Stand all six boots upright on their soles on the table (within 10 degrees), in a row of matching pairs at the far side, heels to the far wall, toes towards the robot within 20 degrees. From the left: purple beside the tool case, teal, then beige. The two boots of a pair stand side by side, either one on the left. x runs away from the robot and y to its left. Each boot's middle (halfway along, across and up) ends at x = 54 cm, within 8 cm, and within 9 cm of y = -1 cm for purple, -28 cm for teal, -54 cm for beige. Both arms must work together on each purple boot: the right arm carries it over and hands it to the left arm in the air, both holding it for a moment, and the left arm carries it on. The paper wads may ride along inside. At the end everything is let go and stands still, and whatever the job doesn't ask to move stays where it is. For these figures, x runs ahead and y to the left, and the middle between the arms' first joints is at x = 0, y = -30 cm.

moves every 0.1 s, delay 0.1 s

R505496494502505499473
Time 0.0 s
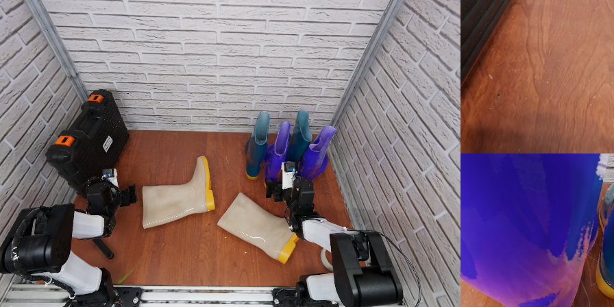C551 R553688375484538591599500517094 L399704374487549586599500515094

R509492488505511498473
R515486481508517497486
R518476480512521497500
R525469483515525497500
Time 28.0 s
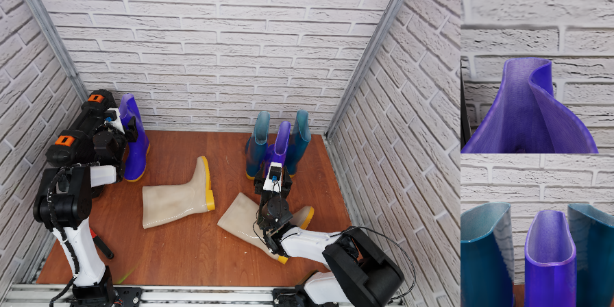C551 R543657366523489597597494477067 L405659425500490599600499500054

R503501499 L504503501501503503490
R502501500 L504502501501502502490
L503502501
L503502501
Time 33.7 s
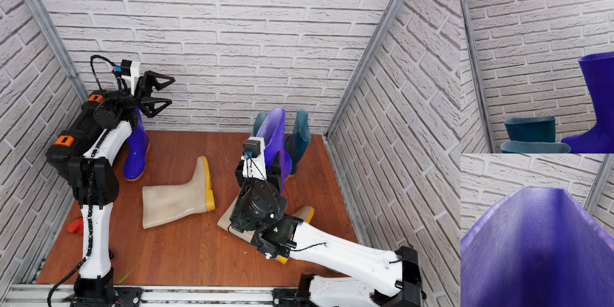C551 R528614344536500593589471465051 L462605396597475497500512401089

R495463474499490496490 L511506511484505501500
R490462477500486497490 L507506513485503500500
R486461480501482498490 L503507515486502500500
R486468486501484496490 L501509517485501500500
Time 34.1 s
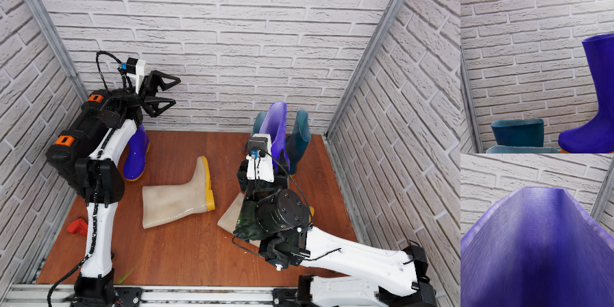C551 R527603337529502596593475473051 L466604394597476493495510401089

R481470490502480497490 L500510518486500500500
R472475492503477496490 L500509518486500500500
R459480494503471495490 L500509518487500500500
R451483495503468496490 L500508517487500500500
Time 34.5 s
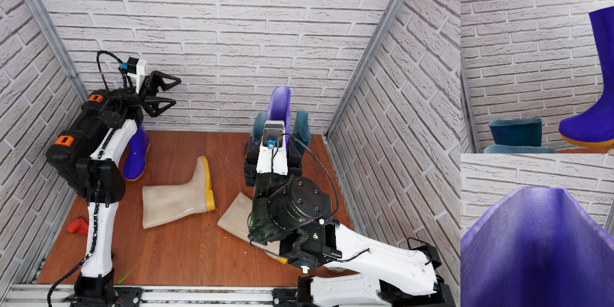C551 R526590333517500598597484483051 L466605394597477493494508400089

R443488498502467497490 L500506515488500499500
R439490499501465498490 L499501511491500499500
R438493501501465500490 L499499507494500499500
R440494503500465502490 L499498505496500499500
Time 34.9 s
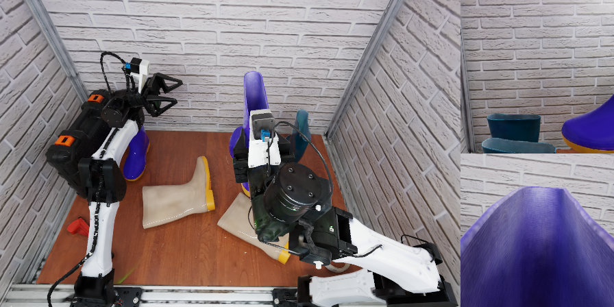C551 R513583334490497600599486509051 L466607398597477494494500400089

R447496507499468503490 L500497502
R451495508499470503490 L500496500
R457495510499471504490 L500496498
R461494511499473505490 L499497498
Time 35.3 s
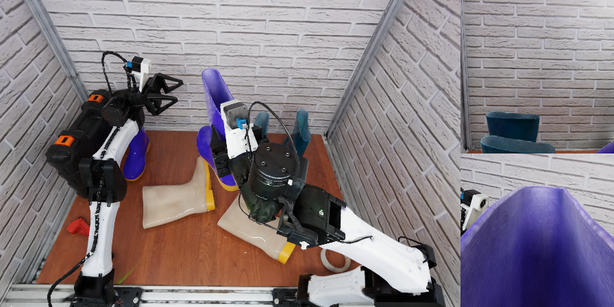C551 R498585339464501593592485536051 L466608399597476495494496400089

R468492513500474506490 L500498498
R472489514501476508490 L500498498
R478486515502476509490
R481482516503477510490
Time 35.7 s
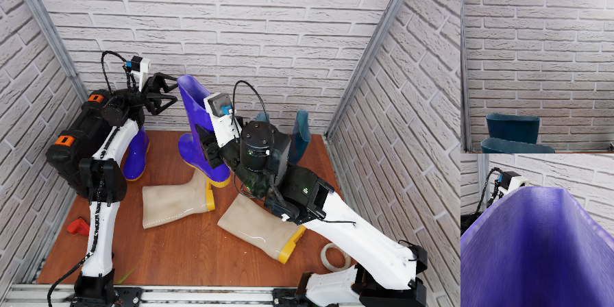C551 R489592348445509583582487555051 L466607399597476495494496400089

R486477518505478511490
R488474518506478512490
R492470519507478514490
R495464519509478516490
